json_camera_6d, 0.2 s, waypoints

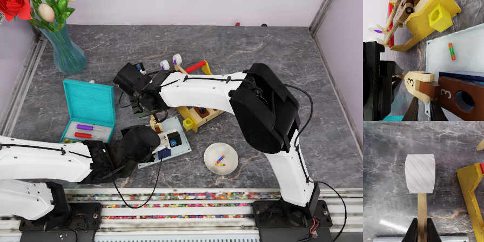R -105 -51 786, -17 1 98, 94 -29 17, 9. L -96 34 722, 21 -36 91, 23 92 31, 14. Camera 709, 1 -51 -86
{"right": {"position": [-0.105, -0.051, 0.786], "rotation": [-0.289, -0.957, -0.037, 0.941, -0.291, 0.170], "gripper": 0.009}, "left": {"position": [-0.096, 0.034, 0.722], "rotation": [0.951, -0.142, -0.277, 0.228, 0.922, 0.312], "gripper": 0.014}}

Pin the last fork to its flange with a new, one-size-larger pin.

{"right": {"position": [-0.107, -0.050, 0.786], "rotation": [-0.283, -0.958, -0.035, 0.941, -0.285, 0.182], "gripper": 0.000}, "left": {"position": [-0.105, 0.040, 0.721], "rotation": [0.946, -0.127, -0.300, 0.217, 0.932, 0.291], "gripper": 0.022}}
